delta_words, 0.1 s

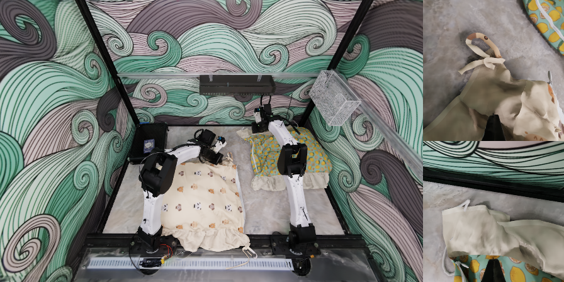R 274 782 781, -10 81 57, 99 1 17, 0. L 41 799 551, 54 81 21, 69 -30 -66, 0. Camera 866, -1 75 66, 100 1 0

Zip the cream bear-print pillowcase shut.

R left 1 down 3 away 13 tipaway 2 ccw 1 tipright 1 L right 10 up 12 away 22 tipaway 7 cw 3 tipright 4
